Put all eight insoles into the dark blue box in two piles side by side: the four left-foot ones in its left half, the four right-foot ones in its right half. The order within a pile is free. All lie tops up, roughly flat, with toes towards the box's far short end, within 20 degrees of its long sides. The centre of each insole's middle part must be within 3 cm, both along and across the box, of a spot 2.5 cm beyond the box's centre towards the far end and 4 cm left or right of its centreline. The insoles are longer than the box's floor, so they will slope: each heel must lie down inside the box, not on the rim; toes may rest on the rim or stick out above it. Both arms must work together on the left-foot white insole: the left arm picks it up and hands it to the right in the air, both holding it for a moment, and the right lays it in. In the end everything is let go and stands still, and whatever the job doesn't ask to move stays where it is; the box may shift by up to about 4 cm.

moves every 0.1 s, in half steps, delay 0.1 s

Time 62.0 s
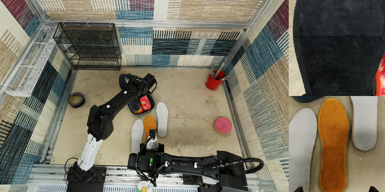C560 R509700294505577564600498494068 L479697367464585539589518543064

L496484505501498511500
L501482511503498510500
L503484510503498510500
L502486508503498510500
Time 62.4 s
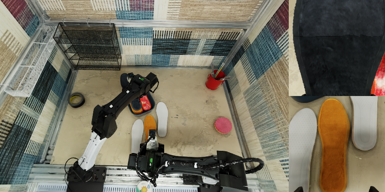C560 R509700294505577564600498494068 L481697368463585538588519543064

L497486504503498510500
L491484500503498510500
L487484497503500510500
L488482499504500507500
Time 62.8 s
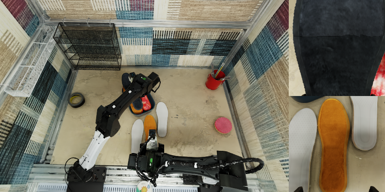C560 R509700294505577564600498494068 L483698369462585538588520544064

L489482501504500507500
L489482501504500507500
L491484500504500507500
L495488503
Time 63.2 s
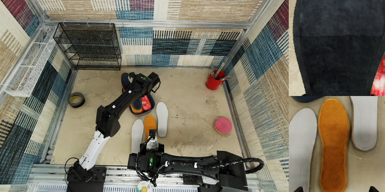C560 R509700294505577564600498494068 L482697369460584538587522544064

L496492502
hold
hold
L500504500
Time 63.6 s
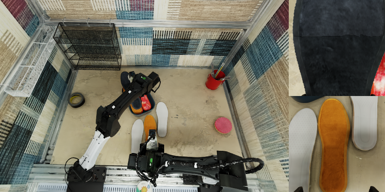C560 R509700294505577564600498494068 L481695369459582539587522544064

L503504501
L503504501
L500504500
hold
hold
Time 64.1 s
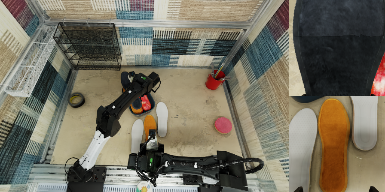C560 R509700294505577564600498494068 L481696369459582539587523544064

hold
hold
hold
L503496501
L503494501
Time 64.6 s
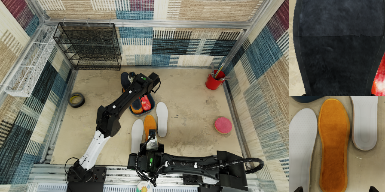C560 R509700294505577564600498494068 L481697369458582538587524544064

L501494502
R501520511 L501512502
R499538521 L501530502499500498500
R501562533502500499504 L500546500
R505582540 L505544504500500496500
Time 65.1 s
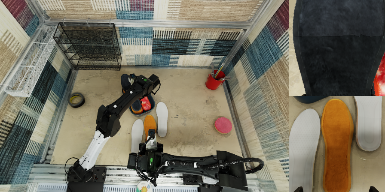C560 R508701295503576564600501495069 L481702368457582537586526543064

R503592541 L506532508502500495500
R498586539 L508518512505500493500
R495562530 L506510508504500494500
R492554524 L502510504
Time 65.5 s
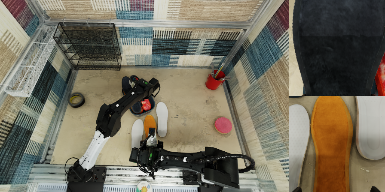C560 R509713301506576565600498494071 L481709368456582536586527543064

R494550519 L502504504
R502554517 L502504504
R506552512
R507544510
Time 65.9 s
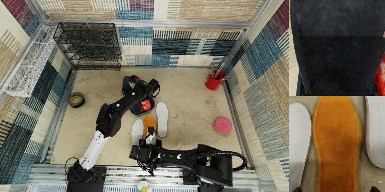C560 R508718304504575565600499494071 L481711369457582537586526543064

R506540508 L500496500
R510534506 L500496500
R512536505 L500494500498500496514
R513536504 L501492497498500496512
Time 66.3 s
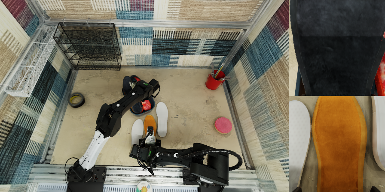C560 R507721305503575566600501495071 L481711369457582537586526543066

R514534502495500496500 L501492497499500498508
R516534501495500496500 L500490500
R514532502495500496500 L500490500
R513530500496500493500 L500490500
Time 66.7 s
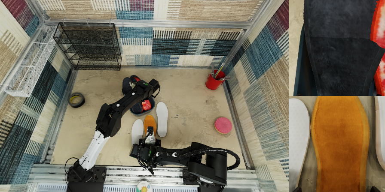C560 R507723306502575566600501495071 L482711369458583536587525543076

R515528499496500493500 L500490500
R515524499496500493500 L500490500
R515520499497500495500 L501492502
R515520499497500495500 L501494502
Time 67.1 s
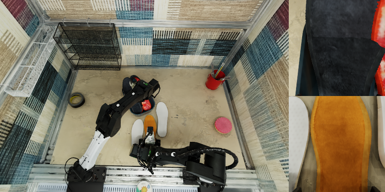C560 R507724306503575566600501495071 L481711369458583536587525543076

R517520498496500493500
R515518499496500493500
R511512499
R506506499
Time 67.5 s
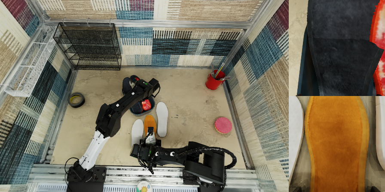C560 R508726306504576565600499495071 L482710369458583537587525543076

R505506497
R505506497
R505506497
R505508497497500499494 L502484499502500499500
R505508497497500499494 L504466495
R505508497497500499488 L504438487504502495500
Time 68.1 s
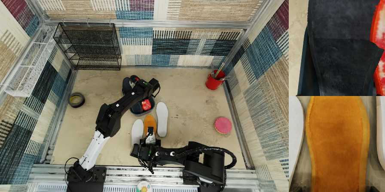C560 R508726306504575566600500495068 L482709369458583537587525543076

R504506495497500499488 L502420477505504493500
R504506495497500499488 L499428471504504494500
R504506495497500499489 L489444452498510492500
R504506495497500499494 L481468436492514493500
